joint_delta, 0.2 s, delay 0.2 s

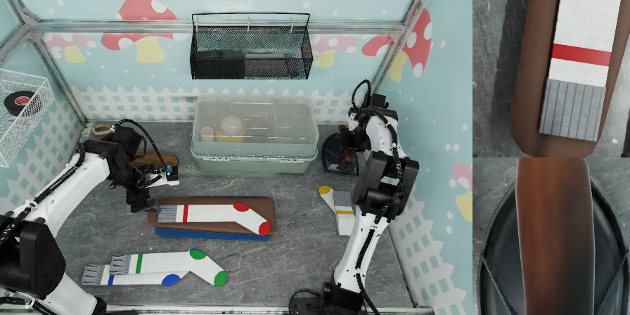R joints -21 128 115 -57 -8 -12, 491 -473 111, 36 0 -93, -14 -99 -5, 27. L joints -16 95 80 -66 19 68, 306 161 152, 5 -36 -93, -99 -10 -1, 85. Camera -114 -30 871, 61 -6 -79, -7 -100 2

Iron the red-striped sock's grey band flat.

R505528484516527504473 L439529543450458510499
